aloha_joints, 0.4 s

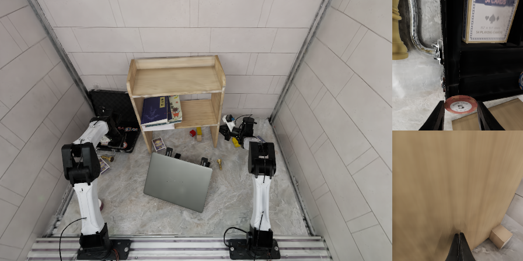R joints -4 146 101 24 -67 -17, 598 -197 92, 43 89 -16, 90 -44 -3, 0. L joints 7 130 111 -57 3 -80, 496 345 71, 22 -3 -98, 97 -9 22, 37. Camera -120 -64 909, 65 -1 -76, 0 -100 0
[0.121, 2.274, 1.937, -0.998, 0.055, -1.397, 0.41, -0.073, 2.548, 1.771, 0.426, -1.166, -0.300, 0.00]

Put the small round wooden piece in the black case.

[0.097, 2.425, 2.087, -0.936, 0.092, -1.417, 0.35, -0.031, 2.505, 1.704, 0.471, -1.162, -0.281, 0.00]
